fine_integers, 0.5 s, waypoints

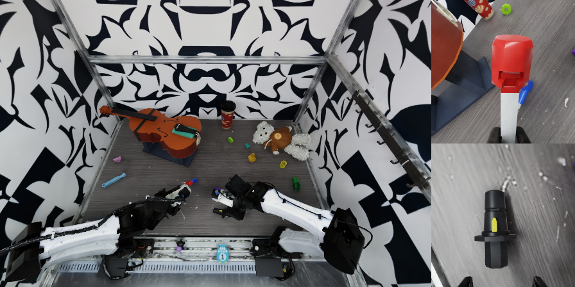R 139 -115 80, 11 29 -95, 94 -35 0, 43. L 201 106 143, 83 -39 -40, -56 -59 -58, 9. Camera -137 -39 897, 61 -1 -79, 0 -100 1
13936,-11494,8036,-24163,-16688,-3926,4308,20150,10629,14297,-21383,13426,-16304,931

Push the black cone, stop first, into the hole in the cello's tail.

13688,-11615,6723,-23978,-17023,-3911,4366,20144,10619,14294,-21361,13445,-16296,0
